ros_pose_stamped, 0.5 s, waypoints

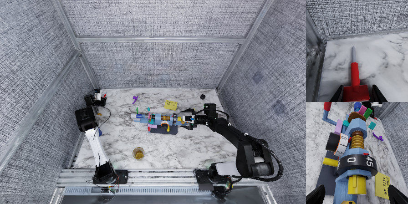R 311 -137 158, 32 85 -43, 86 -6 51, 87. L 615 498 16, 90 -15 -41, -16 -99 0, 40. Camera -132 55 878, 63 0 -78, 0 -100 0
right_pose: {position: {x: 0.3105, y: -0.1368, z: 0.1584}, orientation: {x: -0.522, y: -0.665, z: -0.509, w: 0.161}}
right_gripper: {position: 0.0875}
left_pose: {position: {x: 0.6148, y: 0.4979, z: 0.0157}, orientation: {x: 0.836, y: -0.067, z: 0.543, w: 0.045}}
left_gripper: {position: 0.0396}

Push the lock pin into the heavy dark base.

right_pose: {position: {x: 0.3109, y: -0.1369, z: 0.1576}, orientation: {x: -0.524, y: -0.663, z: -0.512, w: 0.157}}
right_gripper: {position: 0.0877}
left_pose: {position: {x: 0.6129, y: 0.4999, z: 0.0148}, orientation: {x: 0.838, y: -0.031, z: 0.545, w: 0.020}}
left_gripper: {position: 0.0395}
